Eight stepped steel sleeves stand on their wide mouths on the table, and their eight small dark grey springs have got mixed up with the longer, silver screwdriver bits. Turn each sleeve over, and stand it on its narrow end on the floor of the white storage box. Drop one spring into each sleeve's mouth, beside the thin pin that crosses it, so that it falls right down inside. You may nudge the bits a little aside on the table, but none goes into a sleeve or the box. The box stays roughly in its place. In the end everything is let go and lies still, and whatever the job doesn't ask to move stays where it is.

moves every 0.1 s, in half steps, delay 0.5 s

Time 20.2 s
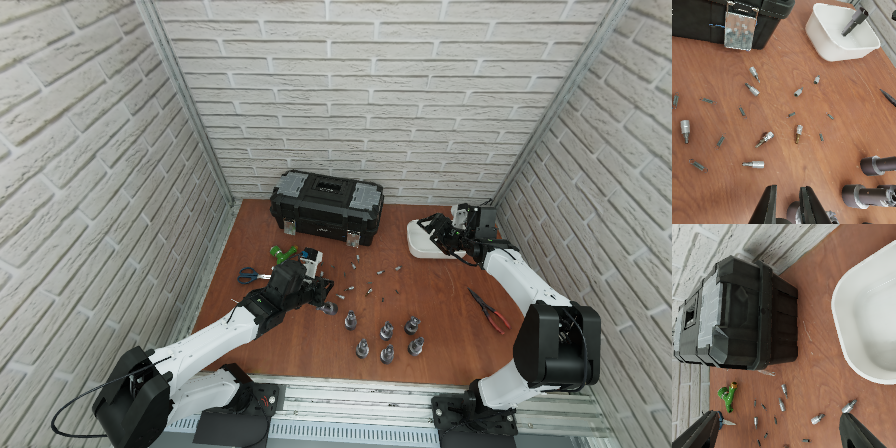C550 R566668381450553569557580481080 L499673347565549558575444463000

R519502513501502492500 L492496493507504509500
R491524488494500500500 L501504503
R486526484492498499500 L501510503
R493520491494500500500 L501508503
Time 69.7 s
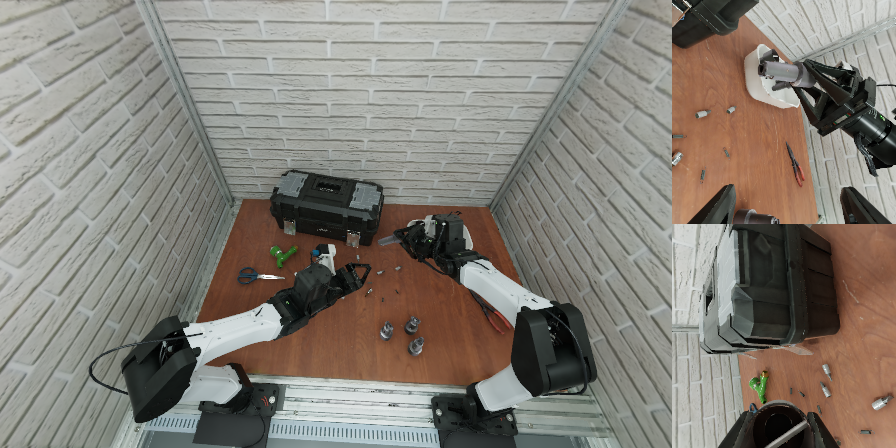C550 R553670384451555568560578480037 L520665343573532560554419477063

R627516571510482402490 L531608432563560561500
R597546560509490427490 L529644432558558563500
R568570552511494453490 L521670431552556568500
R535590532508496477490 L508644443535544555500
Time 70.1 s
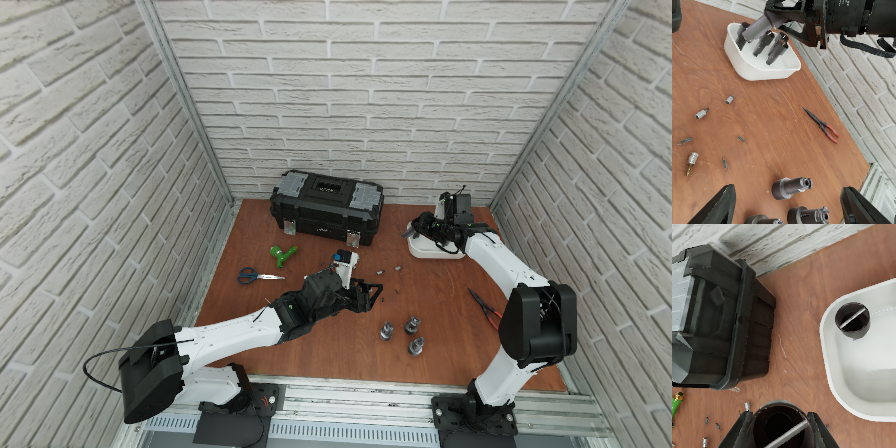C550 R570672396477570567591540489037 L525665333578537550562448441063

R516606514505498491490 L498612457521530542500
R510602502499500496490 L490574475507514528500
R511588498497500497490 L486558484499506521500
R510564502 L483554489496502518500
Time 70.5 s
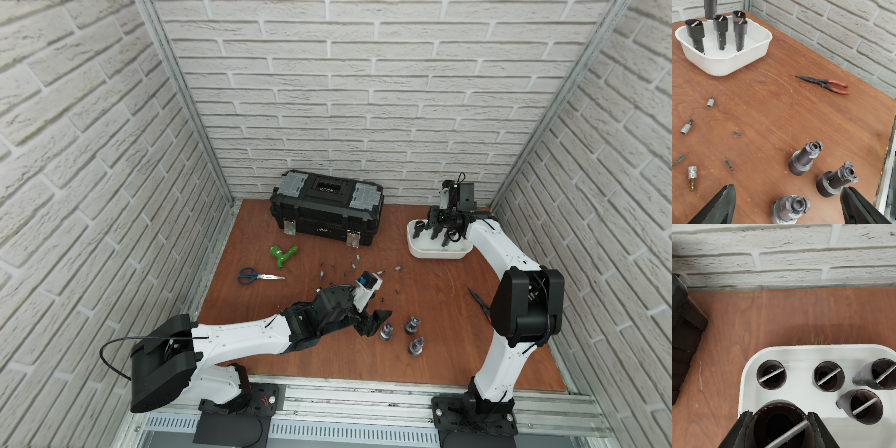C550 R585676406500570571600504496037 L532678322581545538549485414063

R510550502 L482554491496502518500
R509544499501502498490 L482554491496502518500
R510546495 L482556491493500519500
R510540491496502499490 L482550491494500517500
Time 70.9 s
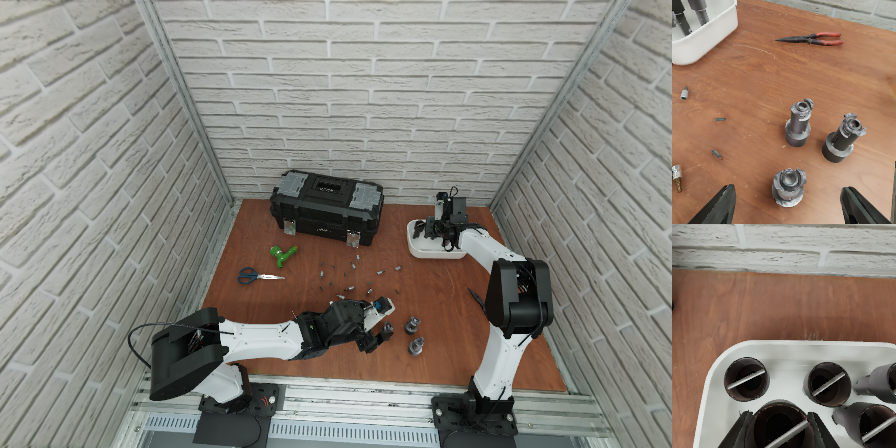C550 R586692407501572570600501498037 L534686317580550533539498408063

R509536488 L484536492495500513500
R509528488 L489522494497500508500
R510524491 L495510496
R510524491
